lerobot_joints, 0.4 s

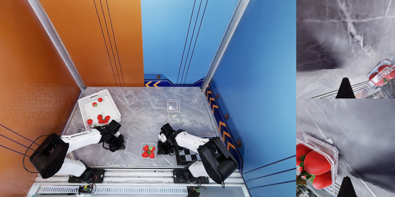R joints 32 79 30 -33 -29 31, 134 -128 23, -15 47 -87, 1 -88 -48, 0. L joints -34 82 36 -31 24 -61, 164 106 33, -7 -45 -89, 41 -83 39, 0. Camera -132 -66 892, 65 1 -76, 1 -100 -1
{"right_j1.pos": 32.3, "right_j2.pos": 79.2, "right_j3.pos": 30.0, "right_j4.pos": -33.1, "right_j5.pos": -28.8, "right_j6.pos": 31.4, "right_grip.pos": 0, "left_j1.pos": -34.3, "left_j2.pos": 82.4, "left_j3.pos": 36.1, "left_j4.pos": -31.0, "left_j5.pos": 24.2, "left_j6.pos": -61.1, "left_grip.pos": 0}

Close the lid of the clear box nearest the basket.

{"right_j1.pos": 32.3, "right_j2.pos": 78.8, "right_j3.pos": 30.0, "right_j4.pos": -31.4, "right_j5.pos": -27.3, "right_j6.pos": 32.9, "right_grip.pos": 0, "left_j1.pos": -37.8, "left_j2.pos": 81.6, "left_j3.pos": 39.8, "left_j4.pos": -33.8, "left_j5.pos": 22.0, "left_j6.pos": -65.9, "left_grip.pos": 0}
